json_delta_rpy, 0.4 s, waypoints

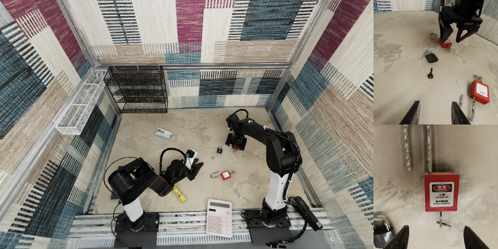R 377 -227 50, 10 -11 -99, -45 -89 5, 62. L 261 1 92, 57 -77 -29, -74 -64 23, 36. Camera -118 64 884, 63 0 -77, -3 -100 -2

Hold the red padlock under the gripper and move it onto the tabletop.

{"right": {"position": {"x": 7.1, "y": -7.2, "z": 23.3}, "rotation": {"roll": 1.7, "pitch": -1.7, "yaw": 0.4}, "grip": 0.66}, "left": {"position": {"x": -13.7, "y": 7.7, "z": 25.7}, "rotation": {"roll": -1.9, "pitch": -6.5, "yaw": -3.4}, "grip": 0.39}}
